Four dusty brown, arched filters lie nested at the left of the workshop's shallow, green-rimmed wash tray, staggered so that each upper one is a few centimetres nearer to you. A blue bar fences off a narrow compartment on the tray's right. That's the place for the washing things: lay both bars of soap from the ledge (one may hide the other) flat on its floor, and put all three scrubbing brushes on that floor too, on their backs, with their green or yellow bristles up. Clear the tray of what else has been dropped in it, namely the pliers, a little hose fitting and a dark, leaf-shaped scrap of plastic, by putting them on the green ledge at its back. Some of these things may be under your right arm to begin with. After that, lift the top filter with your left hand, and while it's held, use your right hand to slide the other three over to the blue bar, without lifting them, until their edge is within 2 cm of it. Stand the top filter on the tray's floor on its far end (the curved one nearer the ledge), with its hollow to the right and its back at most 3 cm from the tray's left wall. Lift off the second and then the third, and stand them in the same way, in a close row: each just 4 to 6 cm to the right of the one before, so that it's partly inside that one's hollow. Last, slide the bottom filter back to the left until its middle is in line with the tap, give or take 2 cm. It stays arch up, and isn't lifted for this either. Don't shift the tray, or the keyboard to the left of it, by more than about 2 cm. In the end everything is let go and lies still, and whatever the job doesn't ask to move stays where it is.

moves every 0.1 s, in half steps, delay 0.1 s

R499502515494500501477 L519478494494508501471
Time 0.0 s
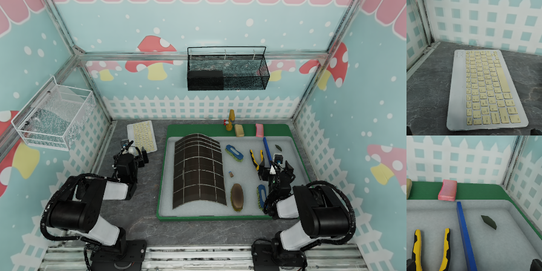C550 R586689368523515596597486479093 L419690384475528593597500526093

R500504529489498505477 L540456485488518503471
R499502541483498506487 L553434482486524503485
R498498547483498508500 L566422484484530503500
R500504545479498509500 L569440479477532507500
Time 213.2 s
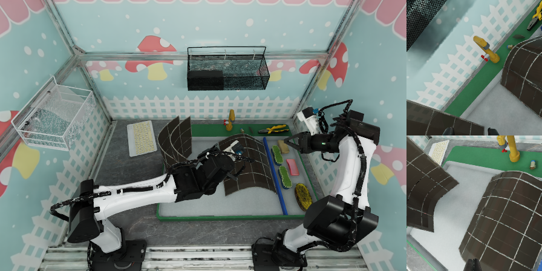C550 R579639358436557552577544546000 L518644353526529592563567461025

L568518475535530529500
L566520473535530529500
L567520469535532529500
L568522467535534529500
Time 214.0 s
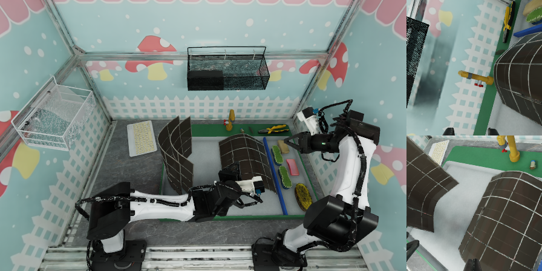C550 R579639358436557552577544546000 L537659343545515588524593472025

L571536458533538530500
L567534459530538526500
L559528463527534523500
L550522467525530519500
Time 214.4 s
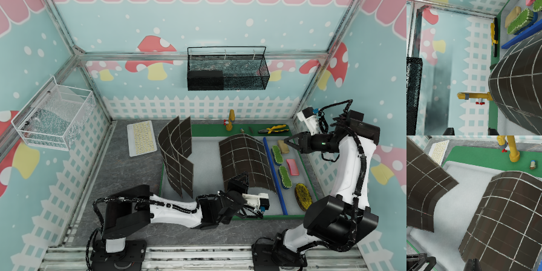C550 R579639358436557552577544546000 L545668338556513582504598482025

L538508475517522513500
L532508479514520509500
L529508481512518508500
L529510481512518508500
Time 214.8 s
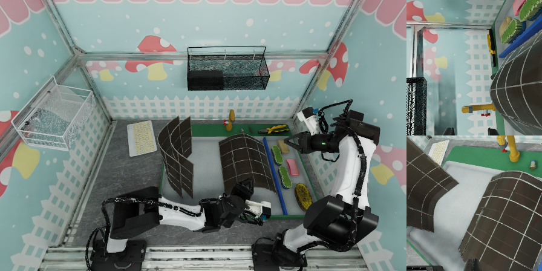C550 R579639358436557552577544546000 L550672335562511578494599491025

L528512480510518508500
L526508480510518506500
L525508482507516505500
L525508484507516505500
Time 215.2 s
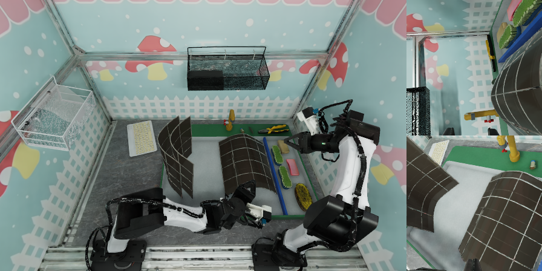C550 R579639358436557552577544546000 L552674333564511576489599495025

L525510484507514505500
L521504485507514503500
L520498488504512501500
L516492490503510497500
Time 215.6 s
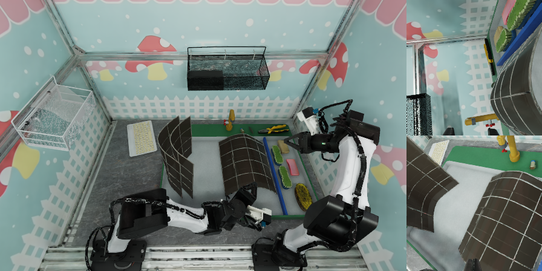C550 R579639358436557552577544546000 L553676332566512574486599497025

L514490491502508498500
L514492491502508498500
L515492493502508498500
L513492493502508498500
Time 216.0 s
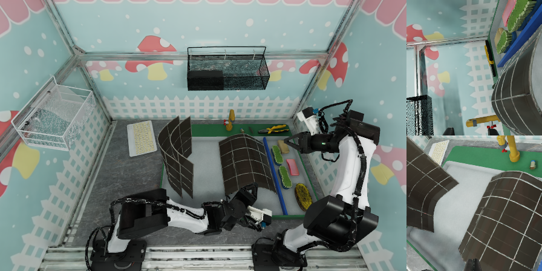C550 R579639358436557552577544546000 L554676332567511573486599498025

L509492496
L508492498
L504492501
L502494502
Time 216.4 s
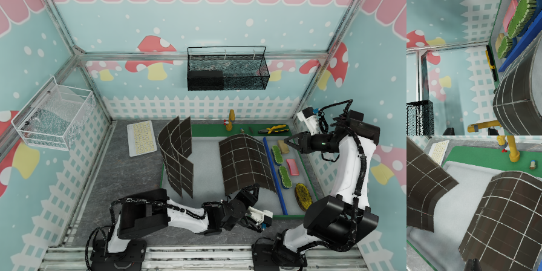C550 R579639358436557552577544546000 L555676331570511571486599499025

hold
hold
hold
L503530505500498500530
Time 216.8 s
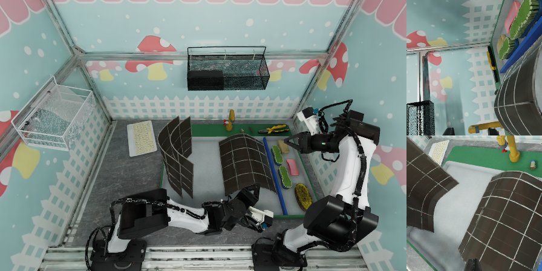C550 R579639358436557552577544546000 L555675331570510571487599499025

L506558511500498500530
L509584514498498500517
L509590514
L505552511
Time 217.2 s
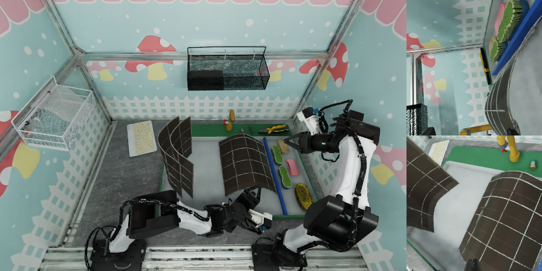C550 R579639358436557552577544546000 L557688331570513571483599499055

L511526520499498494500
L518510527500498490500
L516504525500498492500
L516510527
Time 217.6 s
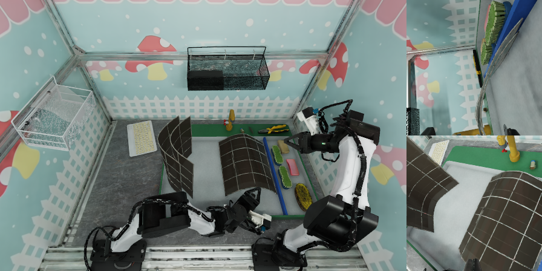C550 R579639358436557552577544546000 L559692333570511571485599499055

L514510526
L520504526
L513506522
L508514519
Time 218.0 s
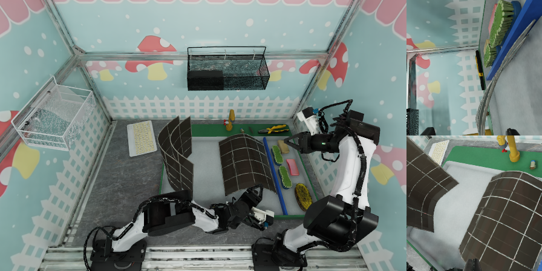C550 R579639358436557552577544546000 L563691337570508571489599499055

L506520517497500507500
L508522517497500507500
L508522519497500507500
L508520519497500507500
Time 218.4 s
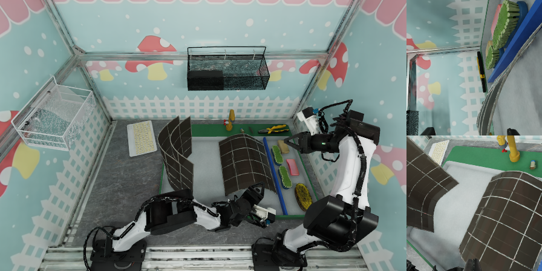C550 R579639358436557552577544546000 L565692339570508571489599499055

L508520519497500507500
L503518514497500507500
L498520511497500507500
L495520507497498507500
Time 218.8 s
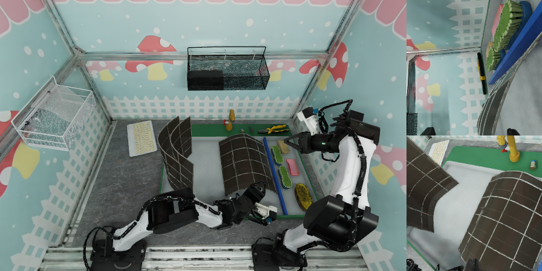C550 R579639358436557552577544546000 L566692341570508571489599499055

L495518505497498507500
L495518507499498506500
L495518507499498506500
L495516505
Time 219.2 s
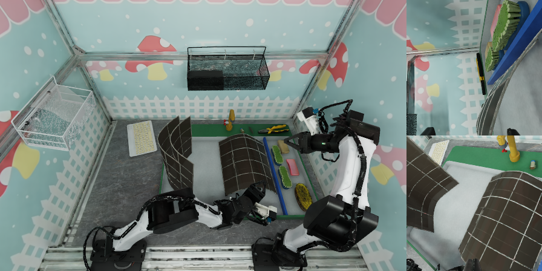C550 R579639358436557552577544546000 L566693341570509571488599499055

L495510505
L497504503
hold
hold
